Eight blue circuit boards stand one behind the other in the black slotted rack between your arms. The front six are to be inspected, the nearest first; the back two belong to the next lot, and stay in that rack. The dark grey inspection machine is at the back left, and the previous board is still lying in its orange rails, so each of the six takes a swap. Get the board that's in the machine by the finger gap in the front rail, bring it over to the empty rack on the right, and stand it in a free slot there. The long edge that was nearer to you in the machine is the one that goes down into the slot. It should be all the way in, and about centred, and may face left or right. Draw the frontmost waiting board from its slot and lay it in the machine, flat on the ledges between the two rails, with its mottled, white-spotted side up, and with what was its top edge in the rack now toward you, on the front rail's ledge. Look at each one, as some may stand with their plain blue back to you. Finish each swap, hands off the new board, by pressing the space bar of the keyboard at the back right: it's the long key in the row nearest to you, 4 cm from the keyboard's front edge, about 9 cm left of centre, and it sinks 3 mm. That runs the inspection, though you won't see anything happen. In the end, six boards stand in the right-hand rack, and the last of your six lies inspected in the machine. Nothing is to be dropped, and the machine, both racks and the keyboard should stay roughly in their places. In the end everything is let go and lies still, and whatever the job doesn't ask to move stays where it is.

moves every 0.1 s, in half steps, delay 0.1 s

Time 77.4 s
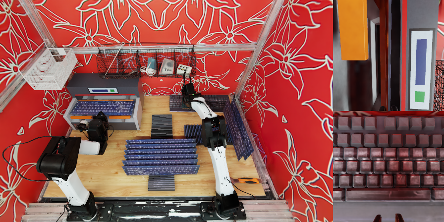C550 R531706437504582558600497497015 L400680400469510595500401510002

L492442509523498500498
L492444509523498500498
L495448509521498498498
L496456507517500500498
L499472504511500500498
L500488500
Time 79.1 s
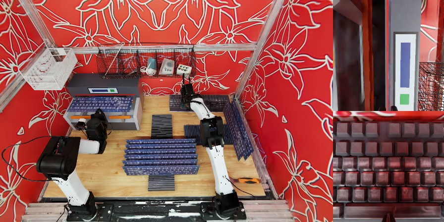C550 R530710443503580559600498497000 L399675401469503595499400503002

R510504498 L500552492486500497498
R510500498 L500558492486500497498
R511502497 L498554490487500499498
R510504496 L500544494490500499498
R508510494 L500532497
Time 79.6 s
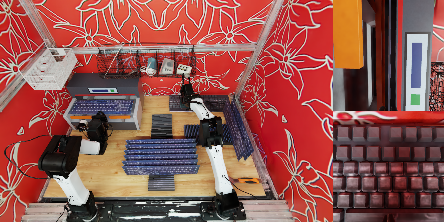C550 R530710443503580560600498497000 L399680401469507595499400508002

R506508494 L500528497501500499498
R504506496 L500530497507500498498
R504502499 L500532494507500498498
L500530492
L501526490
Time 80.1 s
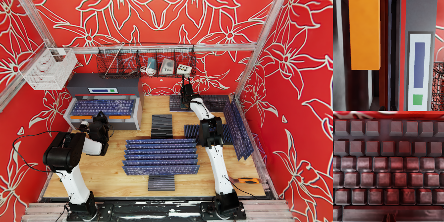C550 R530711442503581558600497498000 L399682402469502595499400502002

L500524492
L500524492
L500524492
L500524492
L500522492494500500498
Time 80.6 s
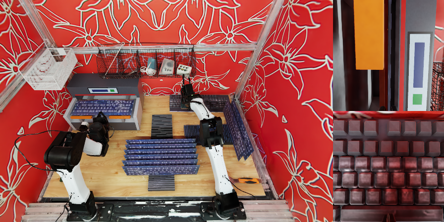C550 R530711442504581558600497497000 L399682401469501595499400501002

L500522494493500499498
L500518497494500500498
L500514500
L500514500
L500512500
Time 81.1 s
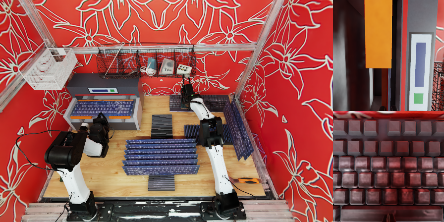C550 R530711442504581558600497497000 L399683401469502595498400501002

L500512500
L500512500494500500498
L500512500
L500512500
L500512500
L500512500
L500512500
L500512500
L500512500
L500510500
L500510500
L500512500
L500506500494500500535
L500504500494500500535
L500488489503500500523
L500462477516500498500
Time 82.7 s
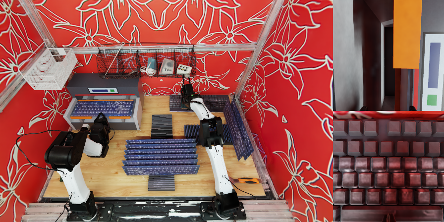C550 R530711442504581558600497497000 L399688400469509595499400509036

R501504501 L501456462520500500500
R503510503 L500454450521500501500
R506514503 L502460446518500501500
R507516504 L500466445517500502500
R507524504 L499466463516500501500
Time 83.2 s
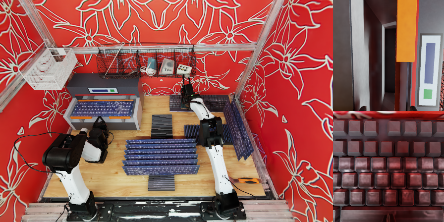C550 R531711443503581559600498497000 L398691391469511594499401511037

R504530501 L500442483524500501500
R504538496 L501422501530500501500
R503542489 L501422501530500501500
R503538489 L501424501530500501500
R500500500 L500500500500500500500
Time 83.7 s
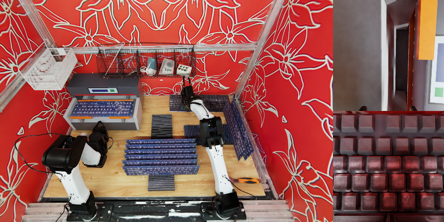C550 R531714443503580560600498497000 L398692389469511594499401512037

R500500500500500500500 L500500500500500500500
R500490497 L500508500
R500496494
R500496494 L500496500
R501498493 L500494500
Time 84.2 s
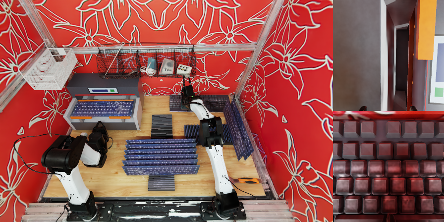C550 R531713444503580560600498497000 L398693389469513594499401514037

R500498494 L501494501
R500498494 L500494500
R501496487496500499500 L500478500511500500500
R504494482 L501464501516500501500
R504494482 L501468501514500500500
R504496482 L501466501514500500500
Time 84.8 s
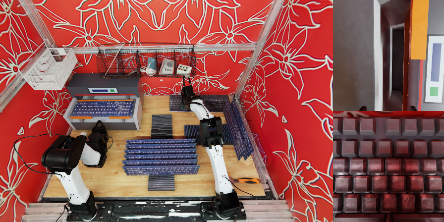C550 R531714443503581559600498497000 L398691389469510595499400510037

R503496486 L501464501516500501500
R503498486 L500464500514500503500
R503500486 L500464500513500501500
R503504486 L503466500513500501500
R503508486 L503464500513500501500
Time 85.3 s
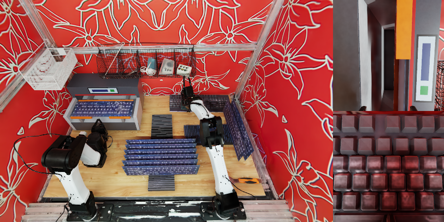C550 R531714443503580560600498497000 L398688389469505595498400505037

R503508486 L503464500513500501500
R502514483494498497500 L503468500510500501500
R502520483493500499500 L503472500510500501500
R502520483493500499500 L501474499509500503500
R502518483493500499500 L501474499507498501500
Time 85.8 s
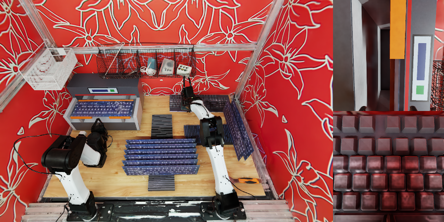C550 R531714443503580560600498497000 L398686389469503595498400502037

R502520483493500499500 L500476500507498501500
R502520483493500499500 L500480500507500501500
R502518483493500499500 L500488500
R502520483493500499500 L500494500
R502518483493500499500
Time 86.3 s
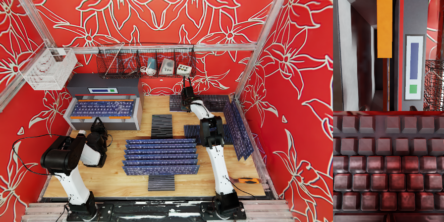C550 R531714443503579561600498497000 L399683389469499595499400499037

R502518483491500497500
R502518483491500497500
R502518483491500497500
R504518484491500497500
R504516487491500497500
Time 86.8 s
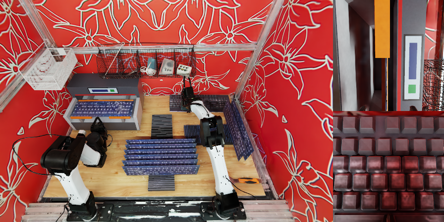C550 R531714443503579561600498497000 L399683389469499595499400498037

R504516487493500499500
R504514487493500499500
R503498489493500499500 L502506516497500500500
R501480490493500499500 L502508530
R501460484493500499500 L501508545
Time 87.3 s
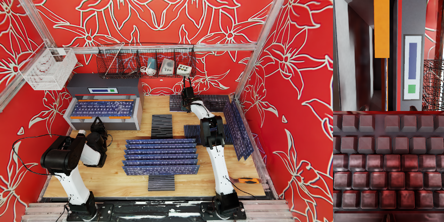C550 R531714441503580559600498497000 L399682390469497595499400497037

R500442483 L500516550492500500500
R499434499506500500500 L499528535489500500500
R497426494510500501500 L501528531489500500500
R496418499516500504500 L501528528490500502500
R496412499518500504500 L499526530492500500500
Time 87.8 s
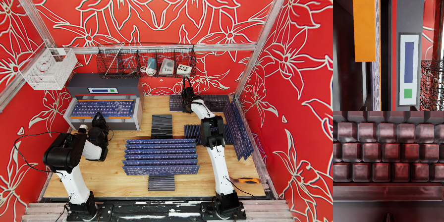C550 R533716432506588548600495498000 L399680398469496595499400496037

R492406511524500504500 L499522527492500500500
R489406523528500505500 L499524518492500500500
R485406527531500505500 L497524511492500500500
R485406530533500506500 L497526509492500500500
R482406533534500508500 L497526509492500500500
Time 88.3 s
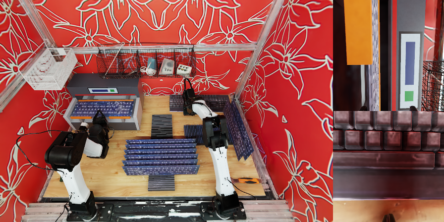C550 R535715426506589544600494498000 L399680400469496595499400496037

R481402537535500506500 L497526509492500500500
R480404544537500508500 L497526509492500500500
R480406550537500508500 L497522506493500499500
R480410553535500506500 L497512503
R483410553535500506500 L499504501
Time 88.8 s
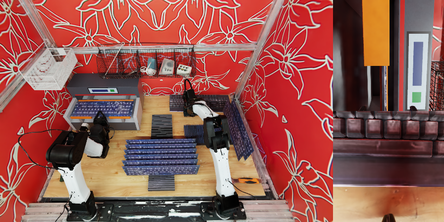C550 R534714424506589545600494498000 L399683400468500595499400499037

R483412553535500506500
R483416550533500506500
R488434541526502505500
R495462531517502502500
R498484520510502501500
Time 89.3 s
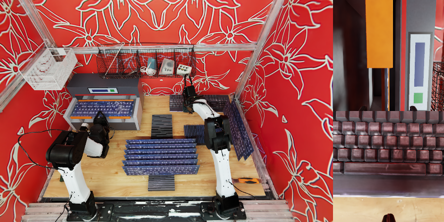C550 R532703430504583556600497498000 L399683400469500595499400500037

R500498508
R501504504
R501504501
R500506500
R501506499
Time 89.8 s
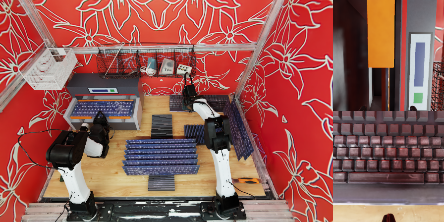C550 R532702431504581558600497498000 L399683400469500595499400499037

R501508499
R501508499
R501508499
R501508499
R501506499
R501508499
R501506499
R500506497
R501506499
R501506499
R501506499
R501506499
R501506499497500500537 L500500500501500501463
R501506499497500500537 L500500500501500501463
R501506499497500500524 L500498500501500501486
R500510497 L500496500
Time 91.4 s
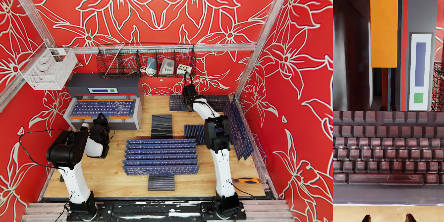C550 R532702431504581559600497497036 L399684401469500595498400499002

R500510497
R500510497
R500504497
hold
hold
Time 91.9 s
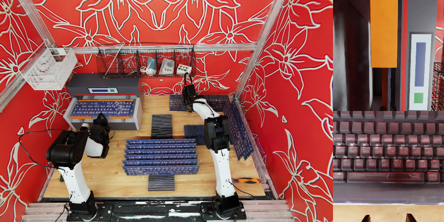C550 R532703431504582557600497497036 L399684401469500595499400499002

hold
L500482497
L500468494
L501450490504500501498
L501434487
R487474502506498508500 L513410466518510495498
R476448502510496518500 L527390446532520489498
R473450482509494525500 L537430430524528490498
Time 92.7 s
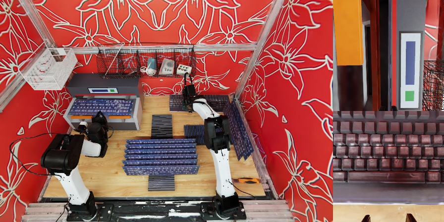C550 R531703431502582557600499498036 L400675397471498596500400497002

R474452464508494532500 L542470427514534488498
R476454450509494537500 L547500426504536490498
R473452441508494541500 L554490430500542492498
R475456437505494547500 L560468435501546493498
R481456454506494539500 L551454452504538493498
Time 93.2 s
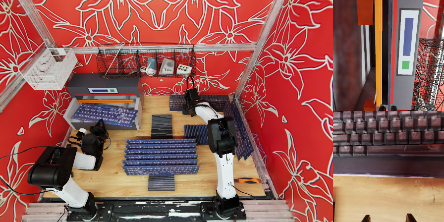C550 R527702418485583553598518500036 L407676383492501600497400501002

R478442457505494541500 L556448456506540494498
R474430455505494544500 L561456456501544496498
R477434461505494538500 L550468462499536496498
R475420459507492542500 L557460461503540497498
R474414458508492547500 L567458459504546499498
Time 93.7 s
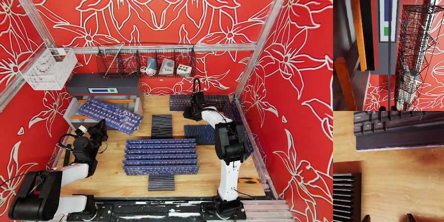C550 R524696409465579551592540501036 L416666376515497599497400497002

R472410448505490552500 L577458457504552499498
R471404444504490557500 L584452459506556497498
R468402447504488557500 L586454466504558499498
R468406444503488558500 L587450473504558499498
R468408441503486558500 L589440477504558499498
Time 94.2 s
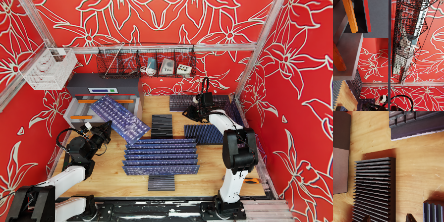C550 R521682399442566548575566501036 L430662371545498589497400499002

R468406438501486559500 L589436477504560499498
R469398440503486558500 L589442480503560500498
R469394440503486558500 L590450481500560500498
R469390440504484557500 L590464484497560500498
R470390438504482557500 L589468485496558501498
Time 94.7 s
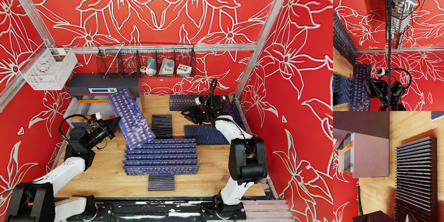C550 R517666387420542542546589501036 L446653370575498566498400499002

R471388441504482557500 L586468486496558501498
R472388443504482557500 L585466487497556503498
R479412458505486541500 L559472485499542501498
R481414459508486538500 L561476492500536500498
R478416457508486538500 L566476500501532501498
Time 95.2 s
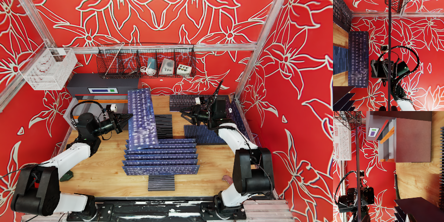C550 R513654381409521537522598499036 L458650370589500545499400501002

R472420451506488539500 L582482501501528501498
R469418451506492539500 L583488494503522500498
R447438457508492530500 L554490488501512499498
R433456463507494518500 L527490492
R449468476510498510500 L508480500
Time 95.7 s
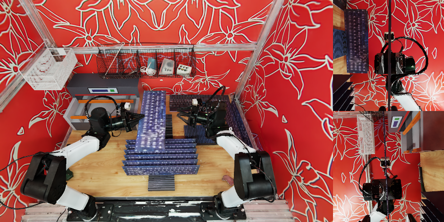C550 R506647374405504531503600495036 L471651370595502530501400503002

R457476487510502507500 L501478501
R466482495510504504500 L501478501
R463484495509504503500 L501478501
R469488495509502503500 L501478501
R476488499510504501500 L501480501
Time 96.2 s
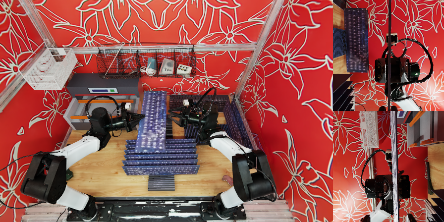C550 R497645372404502529501600495036 L471650370595501531501400502002

R479488502510504501500 L500484500
R477488500510502501500 L500488500
R479488499510500501500 L500490497
R480484500510502501500 L500492497
R480480500511502503500 L500492497
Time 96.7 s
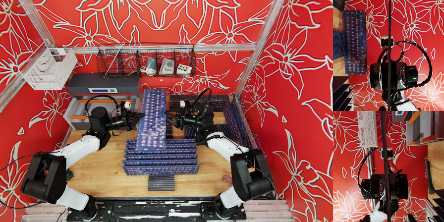C550 R493646371404503529501600494036 L471649371595501532500400502002

R480478500511500503500 L500494497
R486480503511500503500 L500494497
R492480503511502503500 L500496497
R494480503511502503500
R496478501511502503500
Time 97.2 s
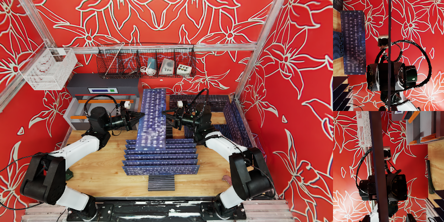C550 R491647371404503528501600494036 L471648370595500532500400501002

R496478501511502503500
R496478501511502503500
R497480500511502503500
R500484500510500501500
R500490500507500501500
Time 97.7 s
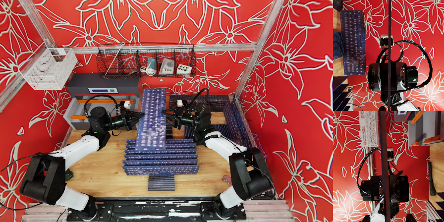C550 R491644371404501529500600498036 L471648370595500532500400501002

R500494500
hold
hold
hold
hold
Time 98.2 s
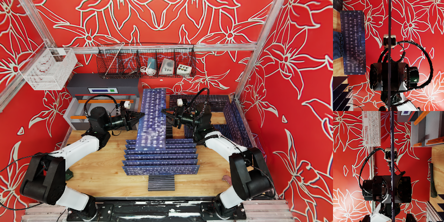C550 R491644371404500529500600499036 L471648370595500532500400501002

R500506497501500499464
R500510494503500497464
R501510496503500497484
R501506496 L500508500
R501506496 L500508500
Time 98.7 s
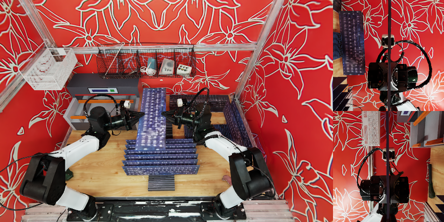C550 R491644371404501529501600502002 L471647370595499532499400500002

R501506496 L500508500
R501506496 L500508500
R501506496 L500508500
R501506496 L500508500
R501506496 L500508500
R501506496 L500508500
R500506497 L500506500
R500504497 L500504500
R500504497 L500504500
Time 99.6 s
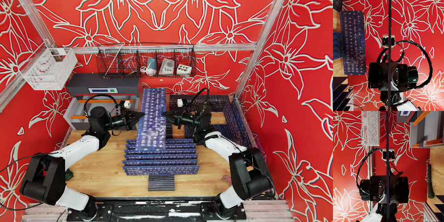C550 R491645371404501529501600502002 L471648370595500531500400500002

R500504497
hold
L499504501
hold
L499502501500500500526
L501502501500500500526
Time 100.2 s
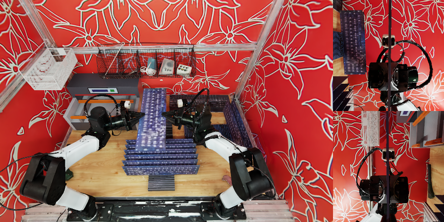C550 R491645371404501529501600502002 L471648370595500531500400500010

L501502501500500500517
R499488501 L501504501
R499486501 L499506501
R499486501 L499506501
R500486503 L484506496499504501500
R500486503 L469504489499508501500
R514490497501496501498 L447522485500510508500
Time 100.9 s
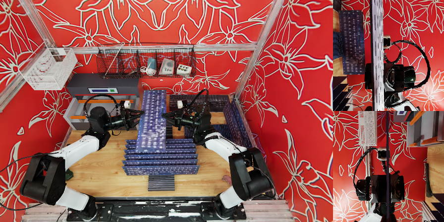C550 R491647370404502529502600500002 L468648370595500531499400500026

R531492491500492500498 L433538480503510517500
R555508495497494492498 L453536468513516524500
R575522500493500482498 L476526455523520528500
R559522499494500483498 L496514458520520522500
R549516495495498479498 L508504457527522523500
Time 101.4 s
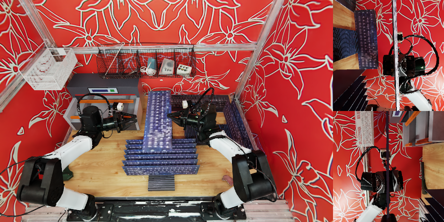C550 R500648372405508530507600497002 L461654367596509526511401495026

R548510493498496476498 L515502456532524525500
R555506492501498473498 L522504446536526529500
R562504490499498472498 L528506439536530532500
R559510485498498470498 L531508433536532535500
R558516480495496468498 L530510437537530536500
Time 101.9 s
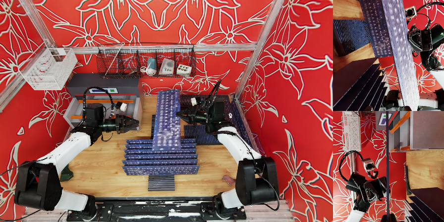C550 R510648374408522533523597499002 L465655361597521515525407473026

R560520478494496466498 L527516437536528537500
R563524480492496465498 L527518437536528537500
R569532483489496462498 L526516439535530539500
R573542484485496458498 L524514440535530539500
R583544486482498455498 L521514443535530539500
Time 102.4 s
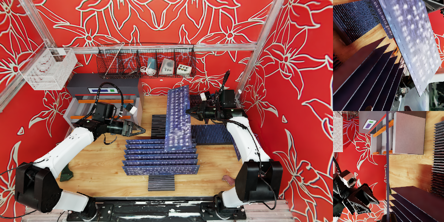C550 R522646375416541536544590503002 L473656351592540504536423448026

R592540483482496452498 L520522444532530539500
R565534479482496466498 L508520460522520529500
R565534479482494466498 L506520465519520529500
R569534480482494464498 L506520465519522532500
R559528485484494471498 L505512472516520527500
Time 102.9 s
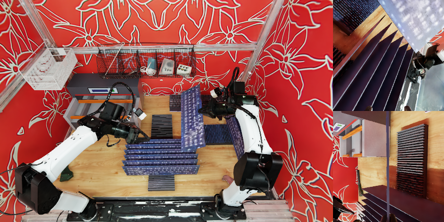C550 R536648376430562536567575502002 L478659343583556498539440430026

R571528490484498468498 L509512467518522528500
R575530489482498464498 L508518463519524532500
R561528489482498472498 L504516470516520527500
R568532490485498469498 L505516466518522528500
R572536491484498465498 L504520467519524532500
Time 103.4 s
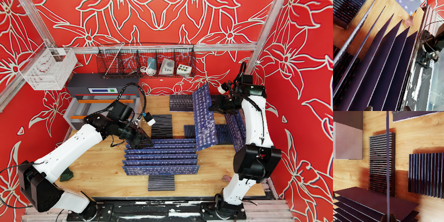C550 R550650379448577537583555502002 L482660337573569495535457417027

R559532493485498472498 L501516476516520527500
R566536500487500468498 L504516470518522528500
R574542499488500463498 L501520467519524532500
R559536499488500472498 L498514476516518527500
R567542503489500468498 L501516470518522531500
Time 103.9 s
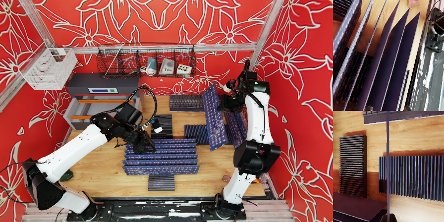C550 R561653382466586538593537502002 L486662332562578495528471408027

R571546507489502462498 L498520470520524534500
R581554514491502455498 L501522470523528539500
R588556518492502451498 L502524466525532541500
R582566521495502453498 L499528472528530540500
R574578521493502458498 L498528479528530540500
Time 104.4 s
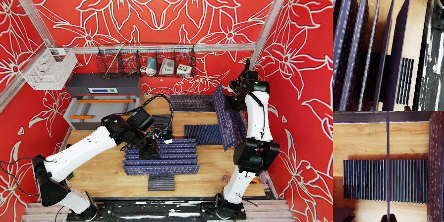C550 R574660386492592538600508502002 L490666325544590499513492401027

R555568512491502472498 L493522487520522531500
R538556503493500482498 L494526492513516521500
R527552498494500492498 L494532489507512515500
R520562488489500497498 L500536486504510513500
R515548484490502499498 L500534486503510511500
